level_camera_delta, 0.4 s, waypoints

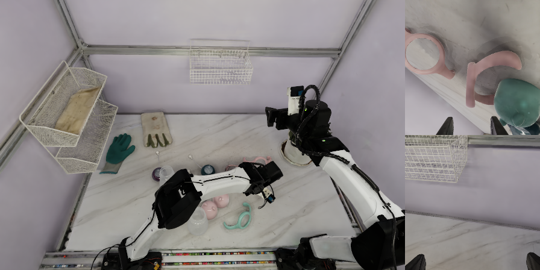R 296 528 580, -19 27 94, 98 0 20, 93. L 200 776 438, 8 78 61, -67 50 -55, 33. Camera 870, 2 76 65, 100 -2 0

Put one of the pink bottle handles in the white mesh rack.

R500500500 L504508495501503507499
